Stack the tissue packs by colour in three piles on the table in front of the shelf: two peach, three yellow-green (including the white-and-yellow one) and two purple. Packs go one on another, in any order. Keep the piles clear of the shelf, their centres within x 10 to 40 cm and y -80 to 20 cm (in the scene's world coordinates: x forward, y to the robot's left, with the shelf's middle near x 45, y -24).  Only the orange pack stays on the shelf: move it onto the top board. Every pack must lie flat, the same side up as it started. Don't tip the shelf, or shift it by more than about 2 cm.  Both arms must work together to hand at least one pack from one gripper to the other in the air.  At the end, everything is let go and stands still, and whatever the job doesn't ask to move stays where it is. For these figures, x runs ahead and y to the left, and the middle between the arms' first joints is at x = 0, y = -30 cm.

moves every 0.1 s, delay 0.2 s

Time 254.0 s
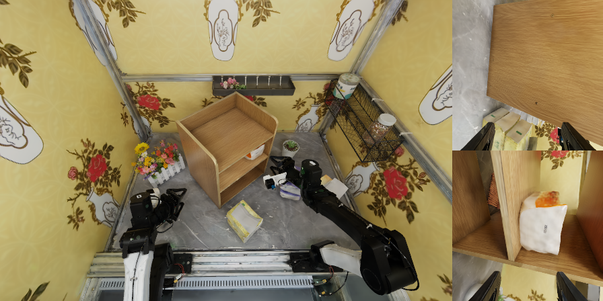C551 R548676373442526577484404521057 L456678332549547574526412539068

R489491507503496500500
R488490507502496500500
R488490507503496500500
R489491506502497500500
R491493504502497500500
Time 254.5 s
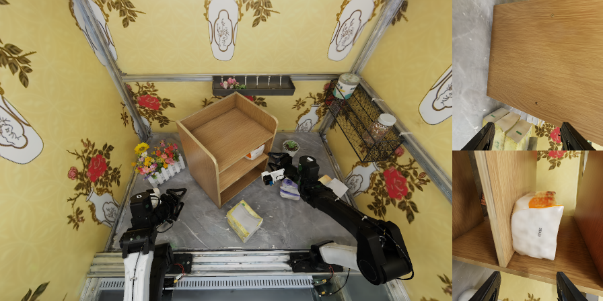C551 R546675377441525576484403520057 L456678332549547574526412539068

R493493502502497500500
R495492501502497500500
R495493501502497500500
R495493501502497500500
R495493501502497500500
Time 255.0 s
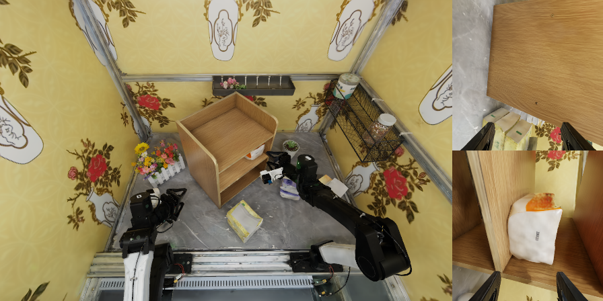C551 R545675378440525576484403519057 L456678332549547574526412539068

R496494500
R496496499
R497499498
R497500499
R498501499
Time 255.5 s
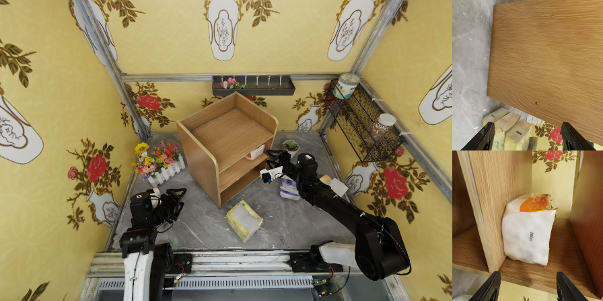C551 R544673378439523576484403517057 L456678332549547574526412539068

hold
hold
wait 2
R495500501498500498500
R490500503496499497500
R486501511494499495500
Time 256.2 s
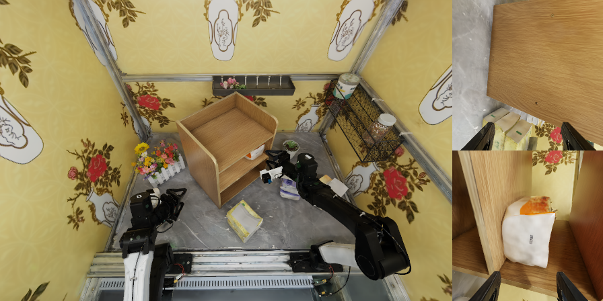C551 R543673378438524575484403517057 L456678332549547574526412539068

R485505519492501494500
R485512523490502493500
R485516524489503492500
R489519519491503493500
R493520516494503495500
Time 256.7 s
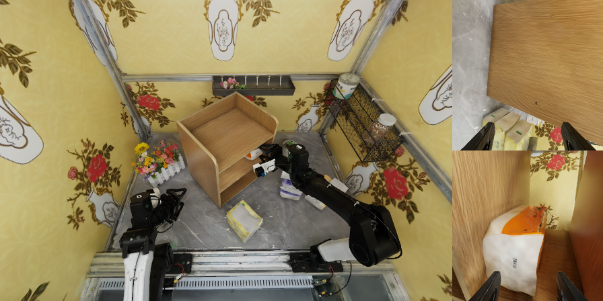C551 R534671385436530571479405522057 L456678332549547574526412539068

R500530507493503494500
R504536502492503493500
R509536495491503492500
R513538489490502491500
R519539481489502492500
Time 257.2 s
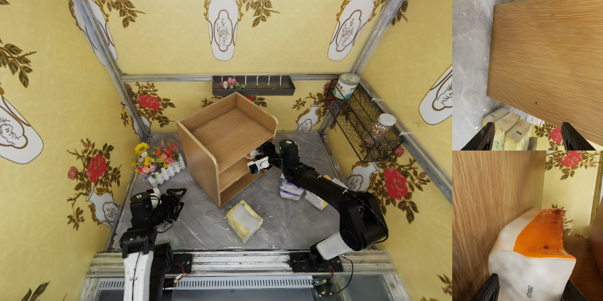C551 R532677389439537570474407527057 L456678332549547574526412539068

R525540473489502493500
R529541467489502493500
R530542466488502494500
R529542467487502494500
R527543468487502495500
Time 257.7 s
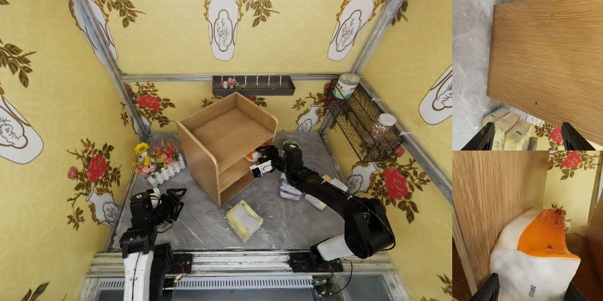C551 R536677383440536571473407523057 L456678332549547574526412539068

R519533476489501497508
R511523485491501499508
R507510491491501499529
R505496492492501500525
R499492501494501500513
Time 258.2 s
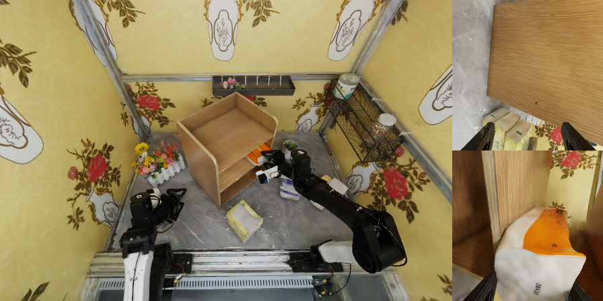C551 R541679378440537571472407525076 L456678332549547574526412539068

R493488510498501501500
R490498514
R490515514497502502500
R496530507494503499500
R503534501494503497500
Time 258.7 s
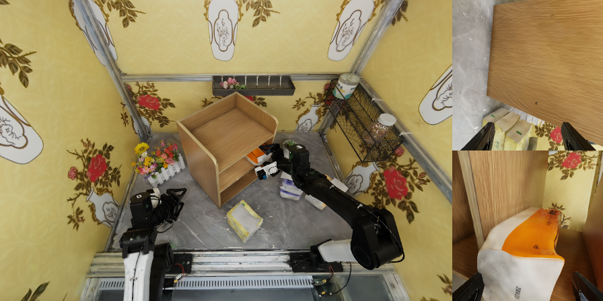C551 R539676381439538570472408526088 L456678332549547574526412539068

R510535494493503496500
R513539489492503495500
R517539483492503496500
R520540478492503496500
R521536475494502499500
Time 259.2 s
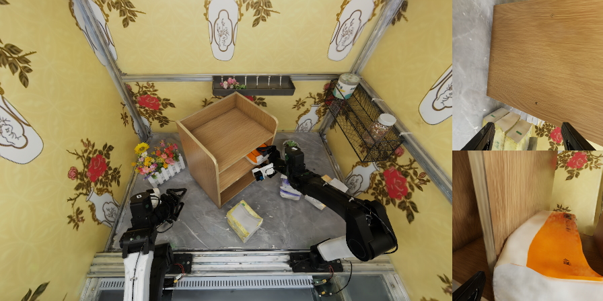C551 R537681383439537570472407525089 L456678332549547574526412539068

R521534476495502501500
R512522487498502504489
R503511498501502506489
R500506501499502505460
R500505501497502504460
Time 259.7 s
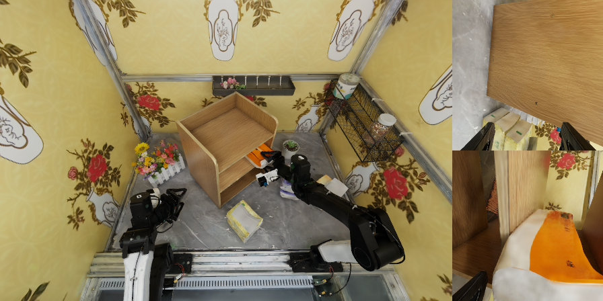C551 R540680379438527573478404517079 L456678332549547574526412539068

R502502501495502503460
R502496501496502502460
R502493501496502502460
R503490500497502502460
R505486497498502502490
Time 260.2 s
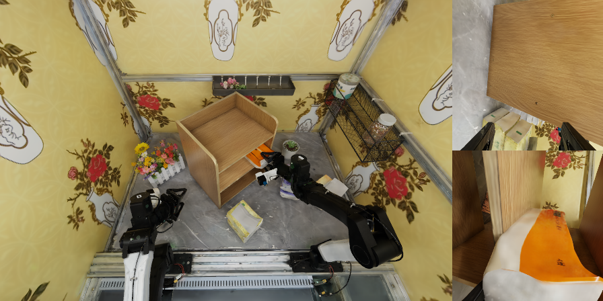C551 R540680380438527573479404518065 L456678332549547574526412539068

R507483494
R510482491
R511482490501501503490
R509482491502501503490
R510482492502501503490
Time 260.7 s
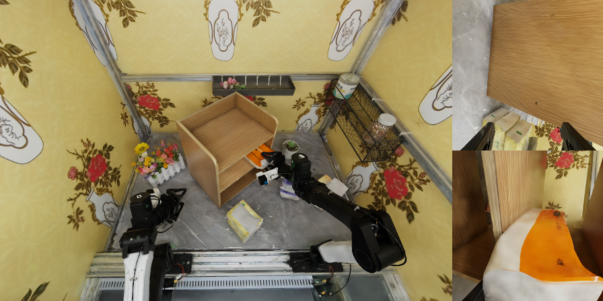C551 R541678377438530572479405522065 L456678332549547574526412539068

R510485492502501503490
R510486491502501502490
R509488492502501502490
R507490493
R505493495
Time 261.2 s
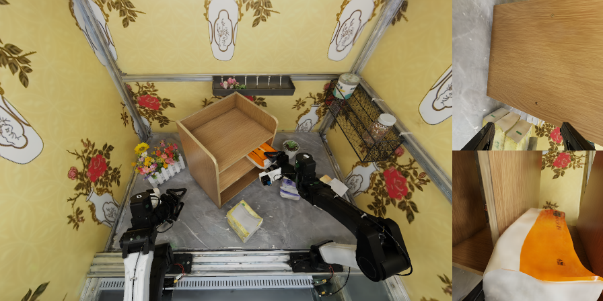C551 R543675375438529572480404521065 L456678332549547574526412539068

R505494496
R505494497
R505493497502501502490
R504494497
R502495498
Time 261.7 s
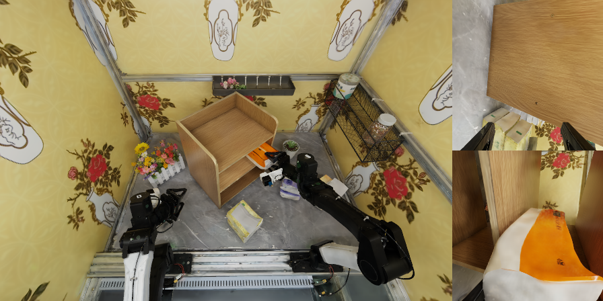C551 R544674375438529573480404521065 L456678332549547574526412539068

R500497500
R500498501
R500498501
hold
hold
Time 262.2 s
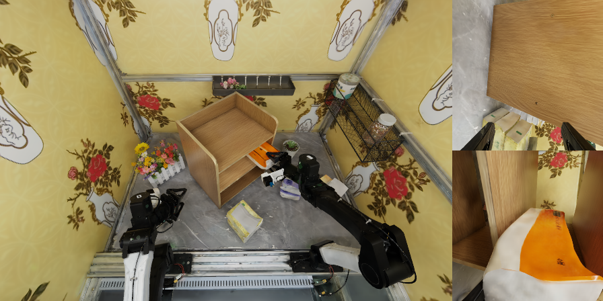C551 R544673374438528573481404521065 L456678332549547574526412539068

hold
hold
R510500489
R519500477
R520499475
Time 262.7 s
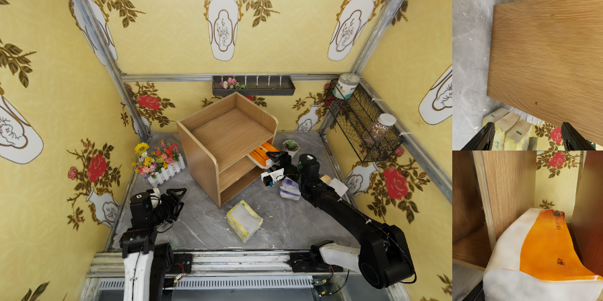C551 R545673374438527573482404520065 L456678332549547574526412539068

R521498472501500500490
R523502471
R527508467497500498490
R520508475497500498490
R517503476496499498490
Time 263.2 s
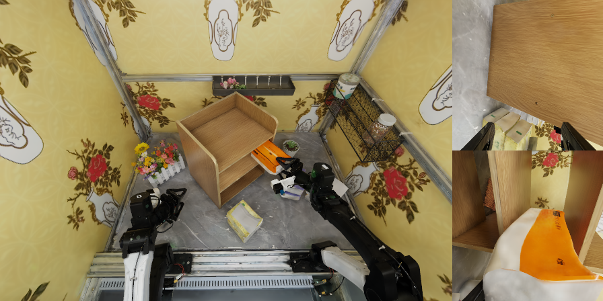C551 R555670362437522575485402516065 L456678332549547574526412539068

R516501473495498498490
R516498468495497498490
R507476473496497498490
R495457480496496499490
R488439486497496500490
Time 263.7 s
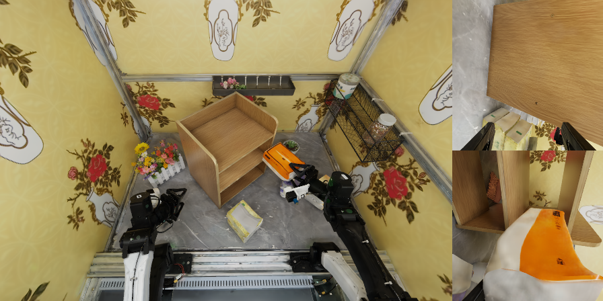C551 R565665353441521578485402515065 L456678332549547574526412539068

R487435488497497500490
R489442490494498500490
R492448493492501500490
R485458505491502500490
R478466516491502500490
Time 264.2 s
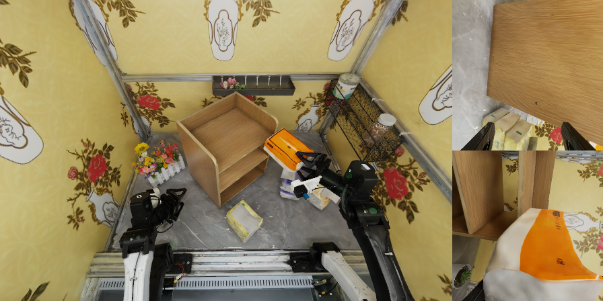C551 R559633348436515575485401507065 L456678332549547574526412539068

R474488529491503499490
R477504538491505498490
R479513541493507497490
R487506531497506498490
R486495528501506499490
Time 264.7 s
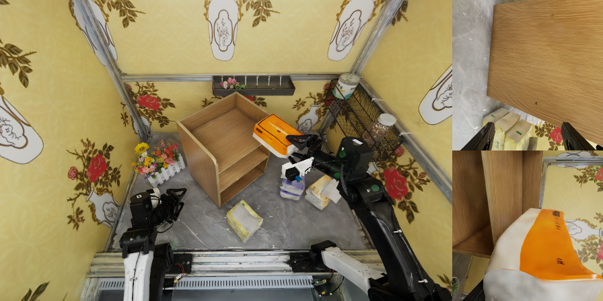C551 R547629357435524572484403518065 L456678332549547574526412539068

R483486528504504500490
R475486535504503501490
R482491529503503500490
R482495530502503500490
R480493530503503500490
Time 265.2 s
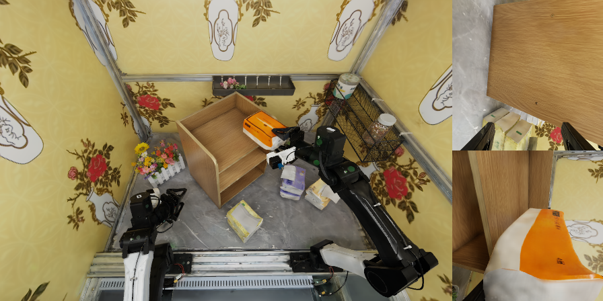C551 R540630367436526572483404520065 L456678332549547574526412539068

R473489535504502501490
R479491527503502501490
R482496525502502500490
R485497522
R484496521502502499490
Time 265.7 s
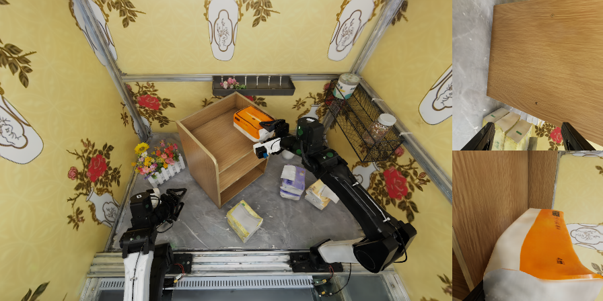C551 R532633379437528573482404522065 L456678332549547574526412539068

R487503516
R492506510500501498490
R496507506
R497509505499501498490
R497511505499501497490
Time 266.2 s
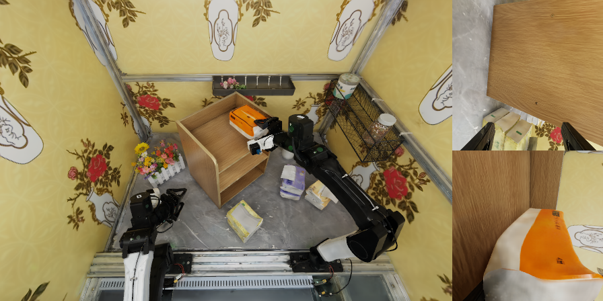C551 R528635383438529573481404522065 L456678332549547574526412539068

R497513504499501497490
R497516504499501497490
R497518504
R497515504
R497508503
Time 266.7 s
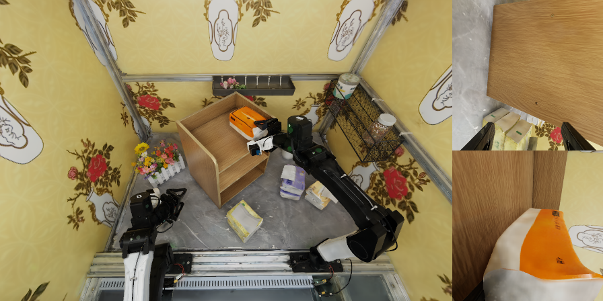C551 R528638383438531573480405523064 L456678332549547574526412539068

R497503503
R497500502
R497501502
R497502502
R498502502
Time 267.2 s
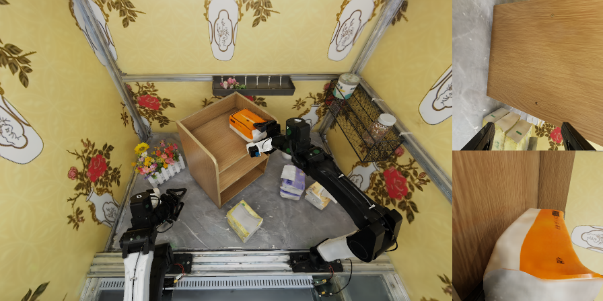C551 R528640384438531573480405523064 L456678332549547574526412539068

R498502501
R499503502
R499503502
R499503502
R499503501
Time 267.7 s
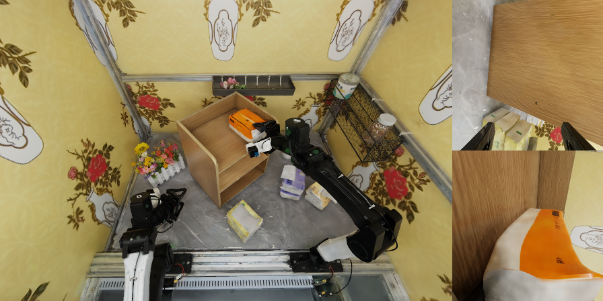C551 R528640384439530573479405522064 L456678332549547574526412539068

hold
hold
hold
hold
R499499500499500500520
R499498501498500499520
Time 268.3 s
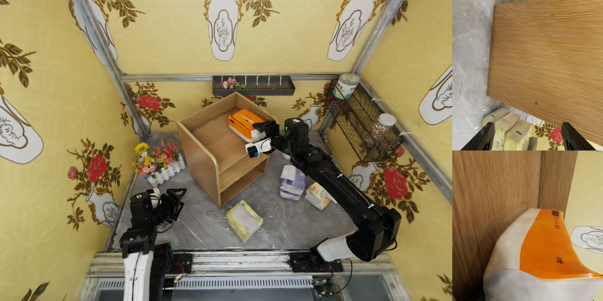C551 R527640384439531573479405522064 L456678332549547574526412539068

R497496503493500495522
R497501505486500490506
R498502503484500488500
R501510498482501487500
R508519488483501488500
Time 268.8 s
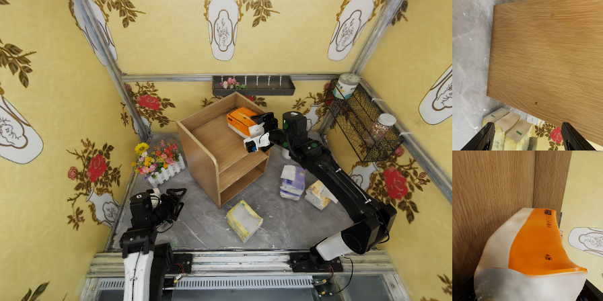C551 R525634388440534572476406524088 L456678332549547574526412539068

R513522482485501490500
R521522473489500493500
R526514468493500496500
R532511460499500501500
R534509456503500504500
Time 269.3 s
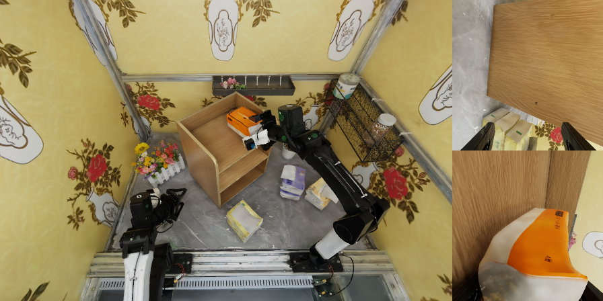C551 R527639384444547568468412535088 L456678332549547574526412539068

R526510467503500504500
R520507474503499505500
R516502480504499505500
R517503479504499505500
R516498478504499505500
